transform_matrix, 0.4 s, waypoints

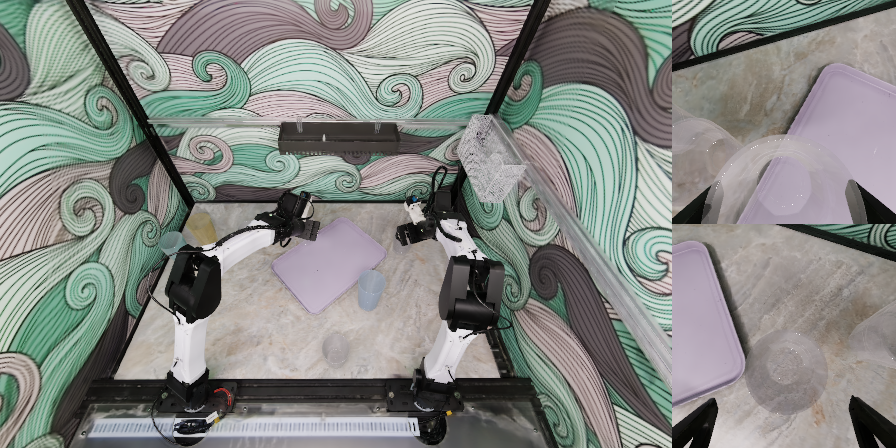R 468 -326 135, 54 20 -82, 34 -94 0, 97. L 497 42 137, 65 -20 -74, -31 -95 -2, 83. Camera -130 -64 879, 65 0 -76, 0 -100 0
right matrix: 0.769 0.343 0.540 0.468 0.280 -0.939 0.198 -0.326 0.575 -0.001 -0.818 0.135; gripper: 0.097
left matrix: 0.696 -0.314 0.646 0.497 -0.247 -0.949 -0.196 0.042 0.674 -0.023 -0.738 0.137; gripper: 0.083

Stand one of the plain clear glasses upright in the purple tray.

right matrix: 0.769 0.342 0.540 0.468 0.279 -0.940 0.197 -0.326 0.575 -0.001 -0.818 0.135
left matrix: 0.657 -0.468 0.590 0.523 -0.352 -0.884 -0.309 -0.004 0.666 -0.005 -0.746 0.130; gripper: 0.072
